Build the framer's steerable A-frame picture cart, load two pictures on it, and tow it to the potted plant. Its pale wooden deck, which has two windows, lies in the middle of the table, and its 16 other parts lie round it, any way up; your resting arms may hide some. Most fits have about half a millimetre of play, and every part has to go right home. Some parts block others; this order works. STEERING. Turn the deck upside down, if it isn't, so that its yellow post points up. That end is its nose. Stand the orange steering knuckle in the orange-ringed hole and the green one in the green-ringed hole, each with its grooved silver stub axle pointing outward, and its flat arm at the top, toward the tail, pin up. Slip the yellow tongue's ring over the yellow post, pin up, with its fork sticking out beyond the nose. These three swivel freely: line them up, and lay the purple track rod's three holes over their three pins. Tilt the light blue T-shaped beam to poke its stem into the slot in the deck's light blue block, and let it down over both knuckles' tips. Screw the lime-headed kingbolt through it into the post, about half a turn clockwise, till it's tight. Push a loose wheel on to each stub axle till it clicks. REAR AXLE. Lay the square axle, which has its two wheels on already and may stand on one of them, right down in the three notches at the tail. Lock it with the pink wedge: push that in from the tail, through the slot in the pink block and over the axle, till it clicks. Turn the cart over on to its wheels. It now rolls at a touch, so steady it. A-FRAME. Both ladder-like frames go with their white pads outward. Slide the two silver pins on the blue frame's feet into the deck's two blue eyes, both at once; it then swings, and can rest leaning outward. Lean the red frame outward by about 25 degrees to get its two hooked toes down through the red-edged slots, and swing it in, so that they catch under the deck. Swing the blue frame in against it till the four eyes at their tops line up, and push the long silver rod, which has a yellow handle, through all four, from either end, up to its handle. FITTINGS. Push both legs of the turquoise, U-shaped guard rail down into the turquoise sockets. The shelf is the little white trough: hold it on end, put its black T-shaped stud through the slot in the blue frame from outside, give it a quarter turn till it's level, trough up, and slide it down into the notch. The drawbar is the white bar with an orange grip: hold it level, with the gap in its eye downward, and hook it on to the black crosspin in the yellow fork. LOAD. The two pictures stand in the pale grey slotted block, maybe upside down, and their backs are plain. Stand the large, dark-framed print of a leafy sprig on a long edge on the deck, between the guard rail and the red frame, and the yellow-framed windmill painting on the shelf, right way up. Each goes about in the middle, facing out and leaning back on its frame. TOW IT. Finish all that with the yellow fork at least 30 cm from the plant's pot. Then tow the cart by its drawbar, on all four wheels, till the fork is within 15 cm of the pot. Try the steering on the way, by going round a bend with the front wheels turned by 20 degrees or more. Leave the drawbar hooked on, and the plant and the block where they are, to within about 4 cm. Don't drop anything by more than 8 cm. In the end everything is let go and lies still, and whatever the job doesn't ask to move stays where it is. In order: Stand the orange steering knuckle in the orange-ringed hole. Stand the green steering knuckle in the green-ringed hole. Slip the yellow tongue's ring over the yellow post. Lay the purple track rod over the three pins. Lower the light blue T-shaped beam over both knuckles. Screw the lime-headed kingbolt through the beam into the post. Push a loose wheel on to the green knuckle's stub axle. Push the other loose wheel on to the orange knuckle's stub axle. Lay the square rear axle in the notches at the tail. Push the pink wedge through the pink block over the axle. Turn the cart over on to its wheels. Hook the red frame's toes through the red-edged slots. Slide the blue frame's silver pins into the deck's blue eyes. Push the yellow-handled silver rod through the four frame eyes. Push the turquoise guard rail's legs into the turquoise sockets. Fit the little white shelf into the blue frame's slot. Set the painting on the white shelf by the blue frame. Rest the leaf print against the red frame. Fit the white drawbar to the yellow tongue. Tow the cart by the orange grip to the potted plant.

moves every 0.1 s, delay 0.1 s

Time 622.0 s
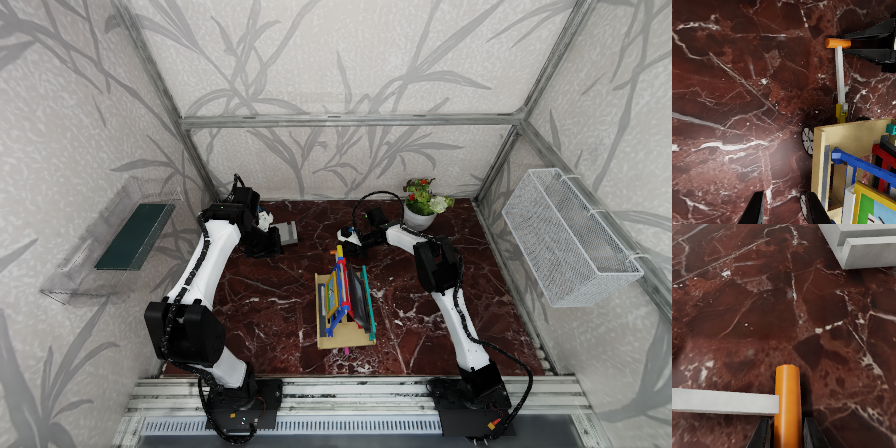C550 R499720397415552495494499600018 L453670363532592522593465508024

R500500500500500500492
R500500499500500500493
R500500499500500500495
R500501499500500500495
R500500499500500500505
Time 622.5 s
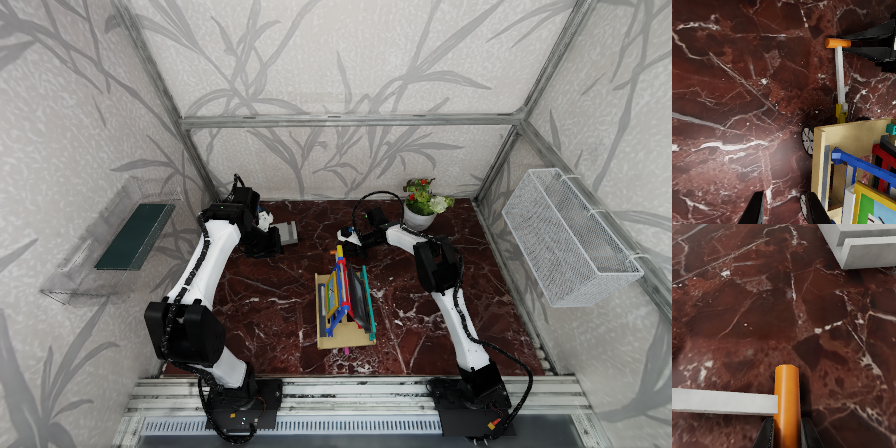C550 R499720397415552496494498600014 L453670363532592522593465508024

R501501499
hold
hold
R502498500503501501500
R504495502505501502500
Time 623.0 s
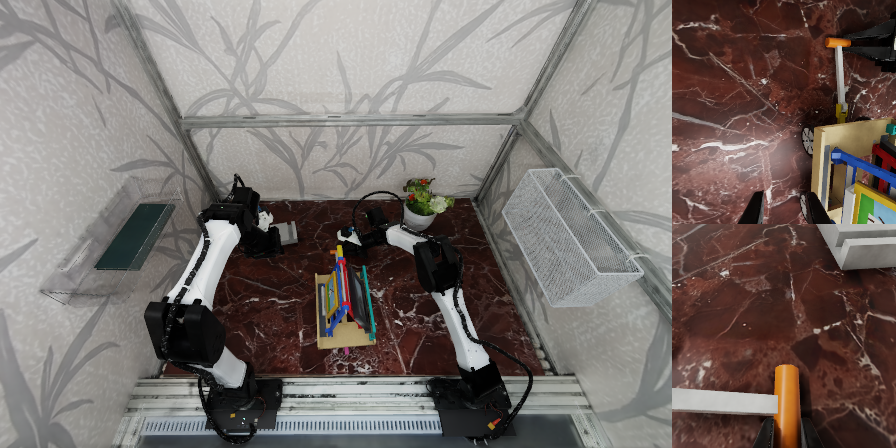C550 R499720397414551496493497600014 L453670363532592522593465508024

R511490502510506501500
R517484503514511500500
R523479502516516499500
R527475507518519499500
R530470511520523499500
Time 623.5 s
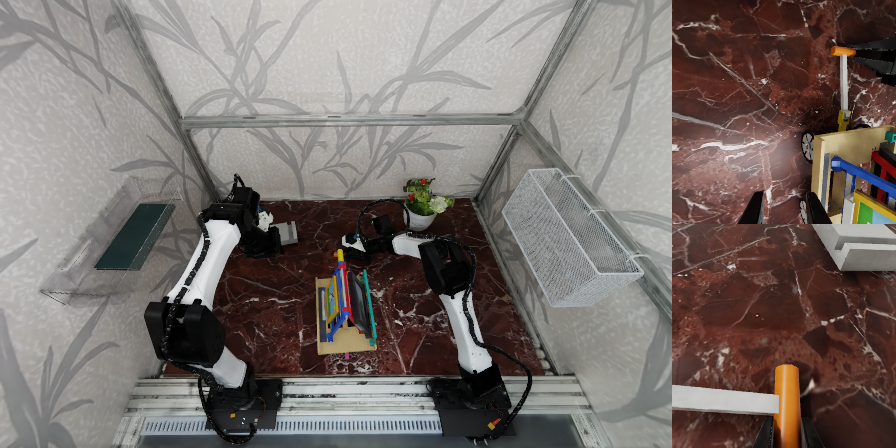C550 R504720392414551510503486599014 L453670363532592522593465508024

R532466513522525499500
R532462512523525498500
R531457512524525498500
R529458513521524500500
R529462513516524501500
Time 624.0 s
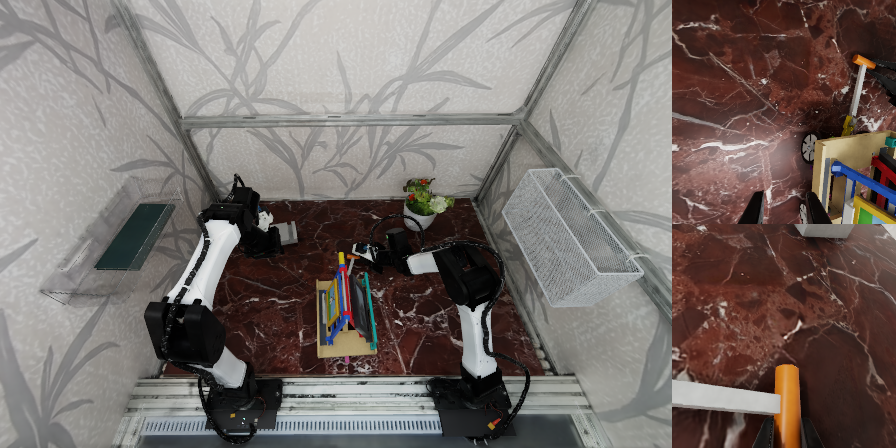C550 R516718389425553538526470592014 L453670363532592522593465508024

R527467515513521502500
R527470516510520502500
R527469521510517503500
R527469524509516503500
R530469527509515503500
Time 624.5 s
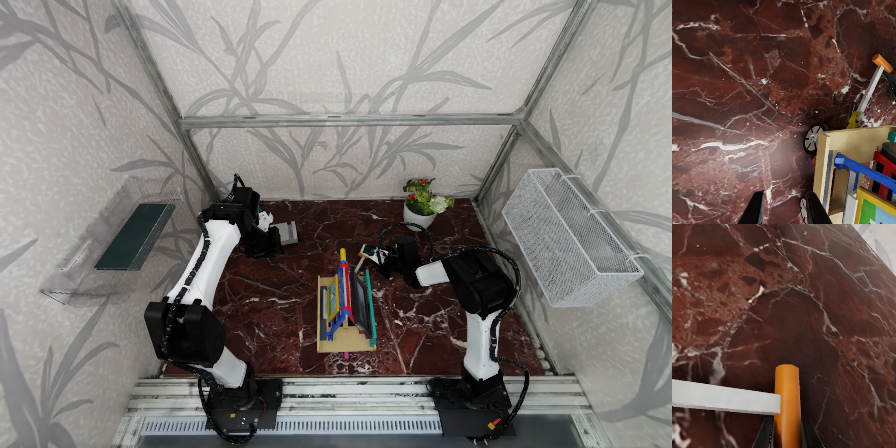C550 R525717390437553556544464583014 L453670363532592522593465508024

R532471526509516503500
R536471524508517503500
R539472523508517503500
R541471523508518502500
R543470522509518502500
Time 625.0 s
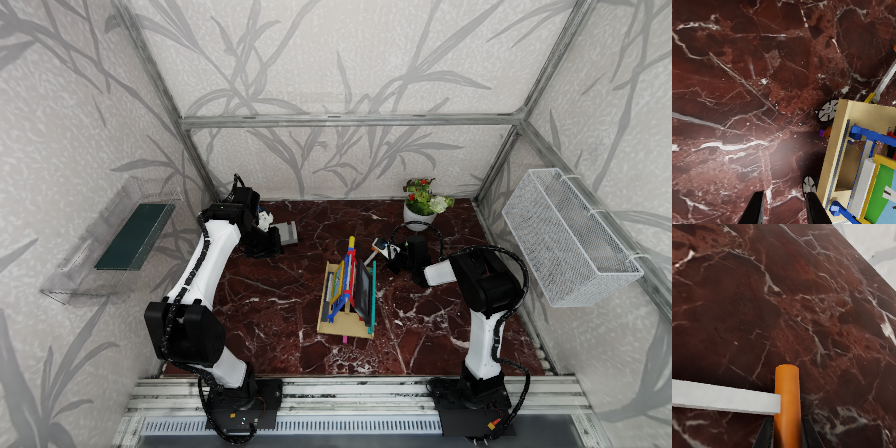C550 R540717396450553569559463572014 L453670363532592522593465508024

R544471519509518502500
R544472517508518502500
R544473514508518501500
R545473512508518501500
R545473510508518501500
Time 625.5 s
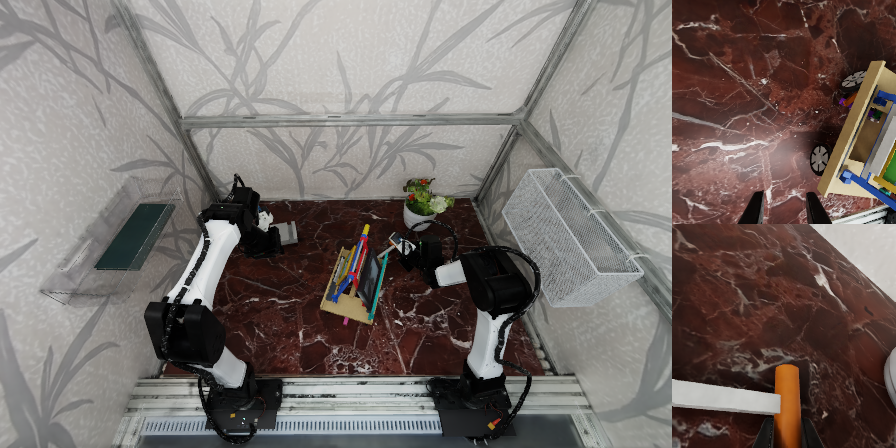C550 R557716400466552578573462557014 L453670363532592522593465508024

R545474508508517501500
R545474506508517500500
R545474504508517500500
R545474503508517500500
R545475502508517500500
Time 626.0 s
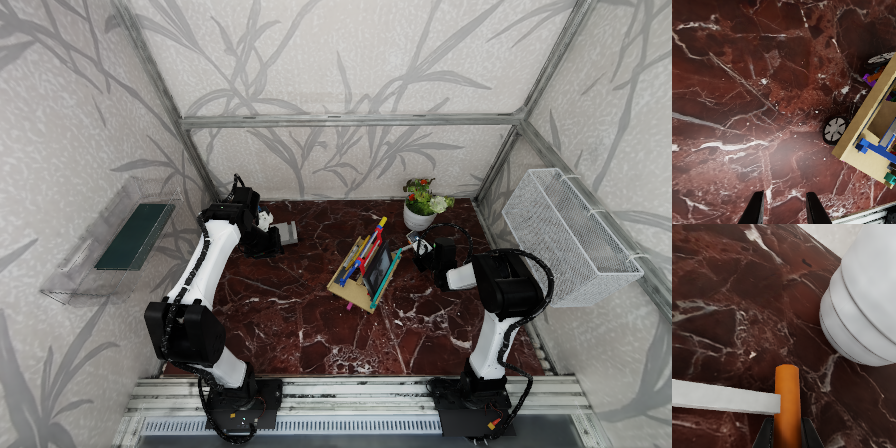C550 R572716399482552583582462542014 L453670363532592522593465508024

R542475504508514500500
R540475506508511500500
R536475510508507500500
R533475512508504500500
R529478514507501502500
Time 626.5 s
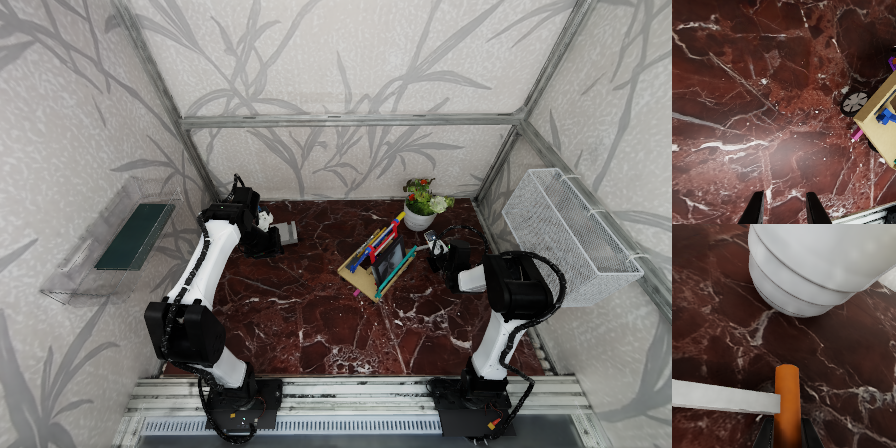C550 R589716398497552585589462527014 L453670363532592522593465508024

R525482517506498505500
R521488518504497509500
R518497516502497512500
R514500513500498512500
R511498511501498512500
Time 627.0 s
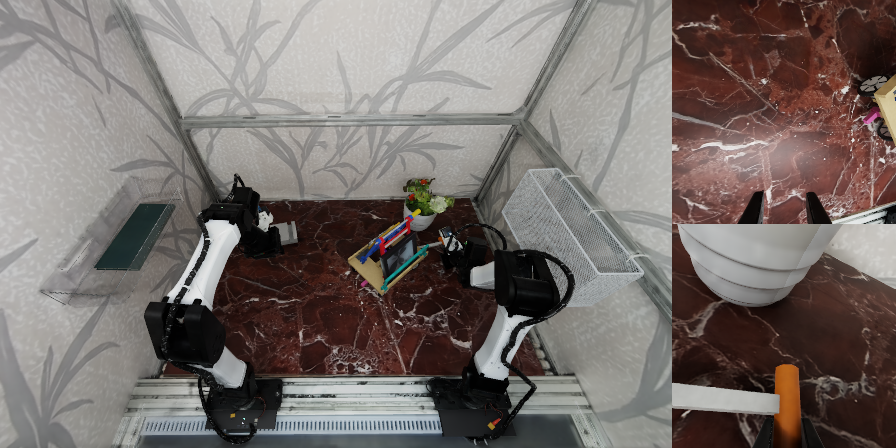C550 R599717402492552585592471526014 L453670363532592522593465508024

R508494511502499510500
R507492510503499509500
R504494509502499510500
R502495509501500510500
R501496508501500510500
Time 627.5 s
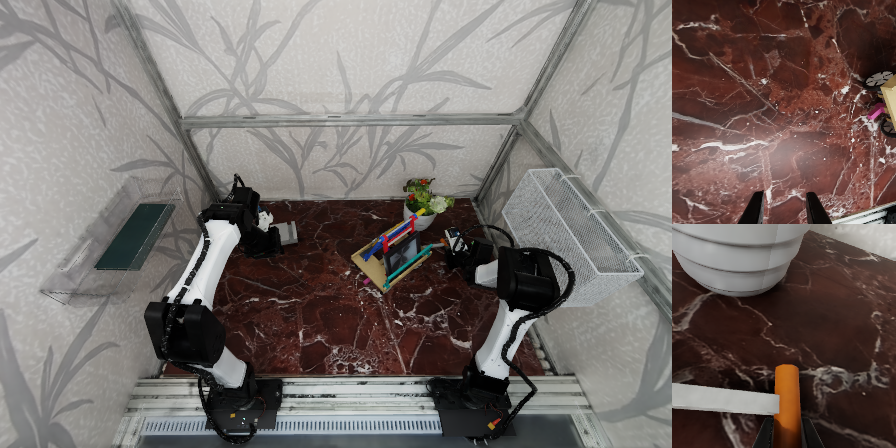C550 R601720402485553583595483527014 L453670363532592522593465508024

R501494508502500508500
R501496507502500508500
R501498507501500509500
R501498506501500507500
R500499505500500506500
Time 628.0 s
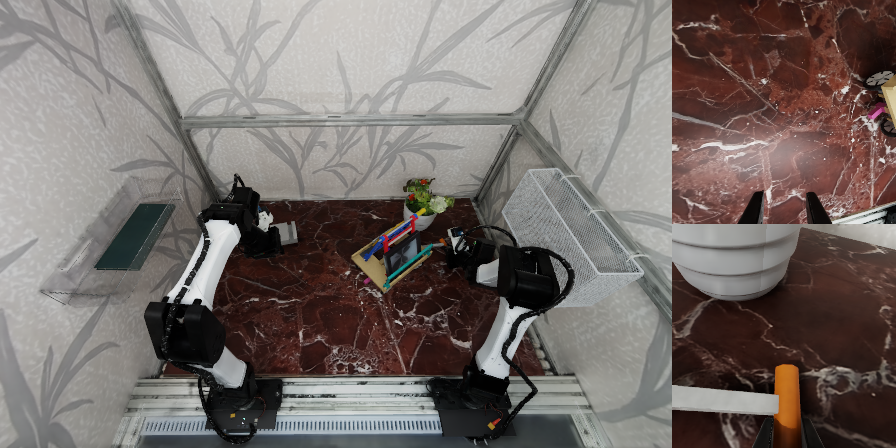C550 R601720403480552583596493528014 L453670363532592522593465508024

R500501504499501505500
R500501504500500504500
R500500504500500503500
R501500503
R501500503
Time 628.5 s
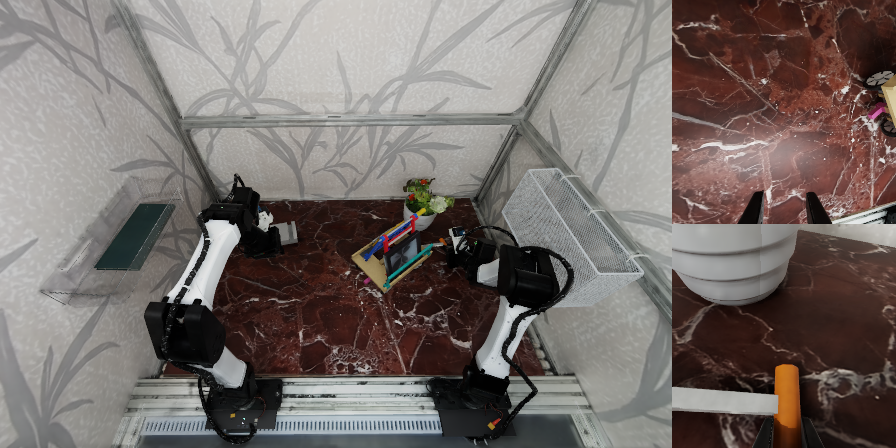C550 R601720403478551583596495528014 L453670363532592522593465508024

R501500503
R501500503
hold
hold
hold
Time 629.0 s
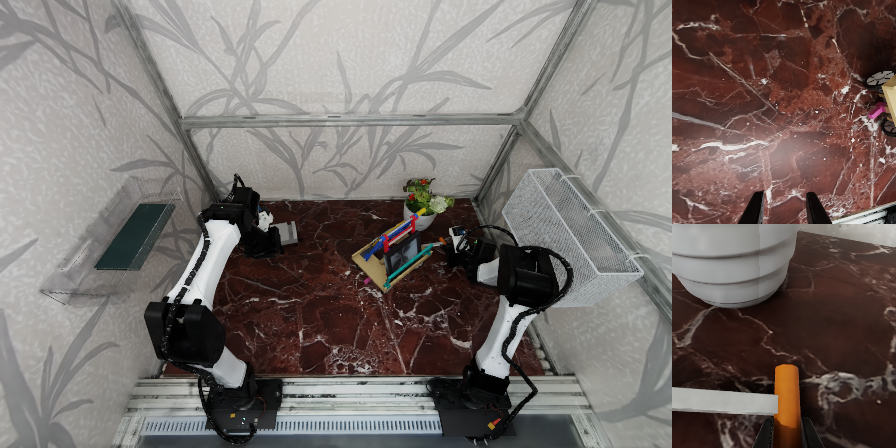C550 R601720404477550583596497528014 L453670363532592522593465508024

hold
R504500505500499500500
R506500509500497500500
R506500508500497499500
R507500507500497498500
